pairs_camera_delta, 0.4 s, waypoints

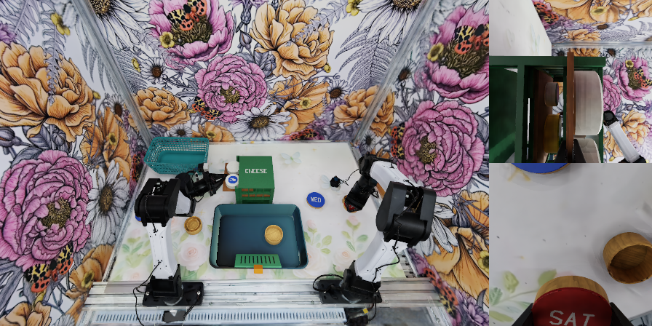R 450 175 900, 0 68 73, 64 -56 53, 57. L -84 61 938, 89 -36 29, -1 -64 -77, 5. Camera 886, -2 -64 -77

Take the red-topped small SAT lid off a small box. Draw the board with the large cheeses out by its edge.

R: position x=-19 y=+43 z=+10 rotation rx=+2.7 ry=+3.1 rz=+2.4 grip=-11 | L: position x=-58 y=-1 z=-3 rotation rx=+0.4 ry=-0.3 rz=-0.3 grip=-5
